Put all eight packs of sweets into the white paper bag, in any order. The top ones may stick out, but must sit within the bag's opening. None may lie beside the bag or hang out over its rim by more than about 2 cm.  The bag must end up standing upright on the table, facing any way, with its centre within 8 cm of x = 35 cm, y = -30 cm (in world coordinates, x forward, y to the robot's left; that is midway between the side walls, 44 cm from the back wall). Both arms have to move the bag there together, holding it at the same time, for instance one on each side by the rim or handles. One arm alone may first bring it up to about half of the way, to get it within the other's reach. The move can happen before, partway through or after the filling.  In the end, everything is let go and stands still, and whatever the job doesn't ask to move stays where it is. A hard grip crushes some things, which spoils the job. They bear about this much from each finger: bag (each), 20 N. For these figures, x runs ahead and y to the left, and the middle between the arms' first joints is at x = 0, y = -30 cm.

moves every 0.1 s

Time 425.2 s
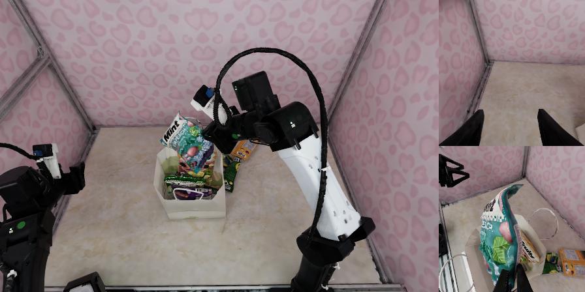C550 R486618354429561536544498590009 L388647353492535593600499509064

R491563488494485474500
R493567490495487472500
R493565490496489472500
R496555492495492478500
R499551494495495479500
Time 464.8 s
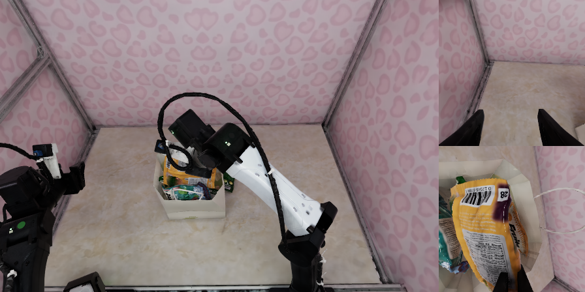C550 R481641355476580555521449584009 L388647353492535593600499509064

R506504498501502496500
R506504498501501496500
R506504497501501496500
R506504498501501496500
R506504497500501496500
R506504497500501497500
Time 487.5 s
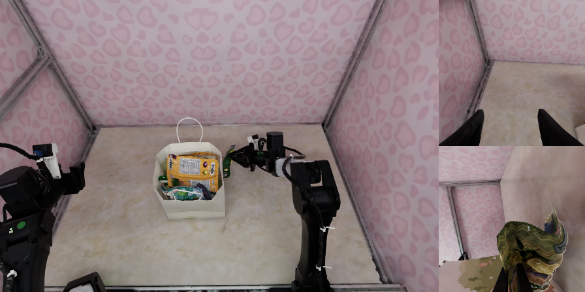C550 R505696397408527530525596488010 L388647353492535593600499509064

R500502500
R500502500
R500502500
R500502500
R500502499
R500502500
R500502499
R500502499
R500502499
R500502500
R500502500
R500502499
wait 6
R513496501500502499500
R526491502500505498500
R537484501499509497500
R540475498499511496500
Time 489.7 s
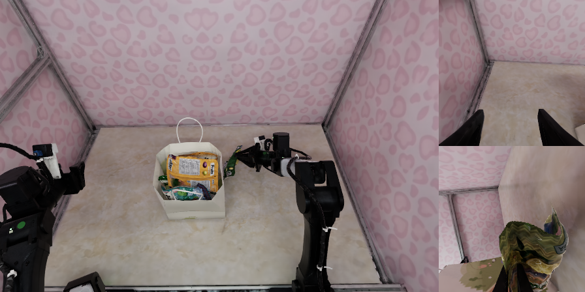C550 R513697398411529535525595483010 L388647353492535593600499509064

R536463494501513495500
R532455492502515495500
R530454490501517495500
R530457489499519495500
R527458488498521495500
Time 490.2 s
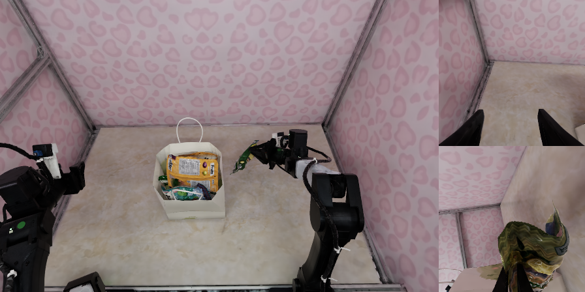C550 R526684395422534552527594478010 L388647353492535593600499509064

R523458487497522495500
R517456485496522495500
R514455484496522495500
R513456483496522495500
R510459480495521495500
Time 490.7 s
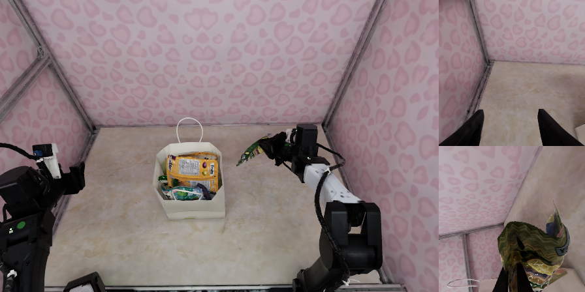C550 R531668390440540569526592469010 L388647353492535593600499509064

R508473485496516497500
R508483492497511498500
R507488497499506498500
R504489498501504499500
R502485499503502499500
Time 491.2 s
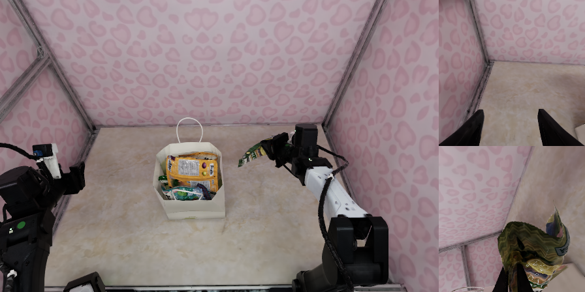C550 R533666388448545572524589461010 L388647353492535593600499509064

R501483500504502499500
R500483499504501499500
R500484499504500500500
R499487500503500500500
R499494500
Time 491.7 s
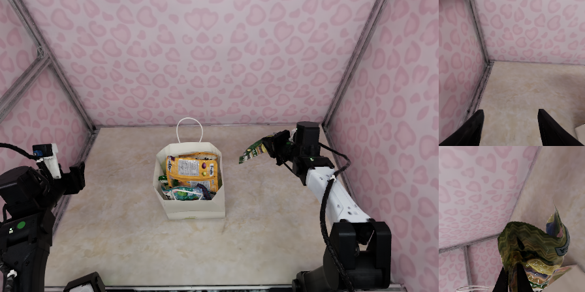C550 R533662388449543574524590464010 L388647353492535593600499509064

hold
R500502500
R500502500
hold
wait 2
R502484495499504499500
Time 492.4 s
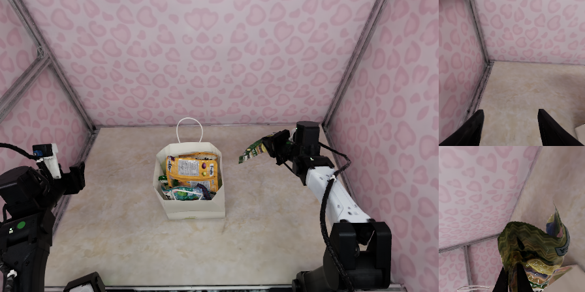C550 R533662388449544574524590463010 L388647353492535593600499509064

R505467489499508498500
R507450484499511498500
R509442481500514498500
R506448479497516498500
R502460478494517497500
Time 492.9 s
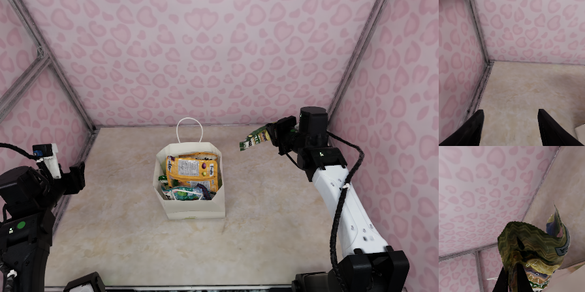C550 R533638382460541582521591465010 L388647353492535593600499509064

R495469478492519497500
R492473477491521497500
R485477479492521497500
R482480482493521497500
R478496492493518497500
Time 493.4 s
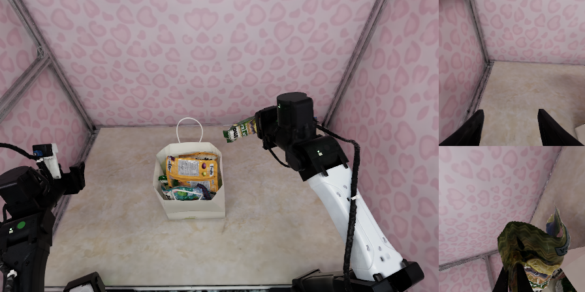C550 R520619372471542586516591461010 L388647353492535593600499509064

R475512501492516496500
R481523506492513495500
R478521507494511495500
R475513506497510496500
R477506505499508497500
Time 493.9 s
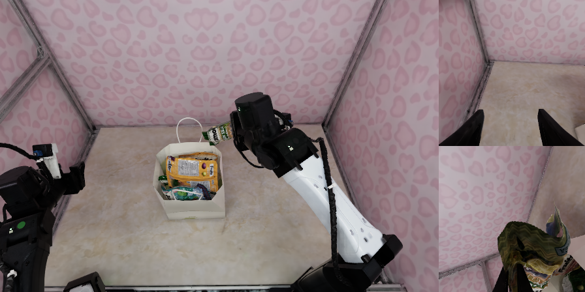C550 R506621371478547586515588455010 L388647353492535593600499509064

R474507505499507497500
R472510506498507496500
R478511506498507495500
R474515506498506495500
R474517506498506494500
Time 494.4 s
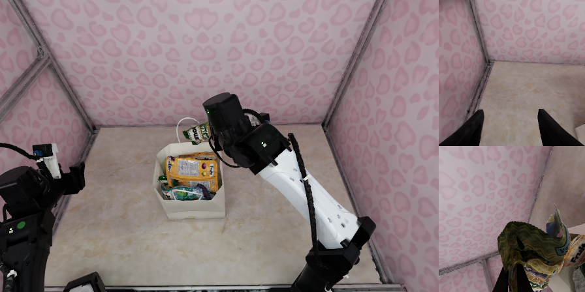C550 R493620371480547586514588455010 L388647353492535593600499509064

R467515506498505495500
R463517506497505495500
R469525506495505494500
R475531505493505493500
R487540504491505492500
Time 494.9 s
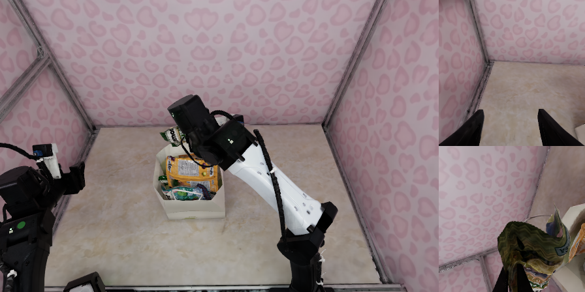C550 R478623371480549585514587453010 L388647353492535593600499509064

R495542504490505492500
R501536504492504492500
R501535504493504493500
R501536505493503493500
R500538505492502493500
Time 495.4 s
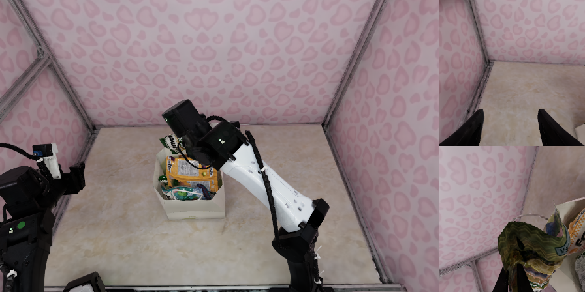C550 R477630371483555582515583447010 L388647353492535593600499509064

R500532505493502494500
R500529504494502494500
R500531504494501494500
R500533504494501493500
R500534504494501493500
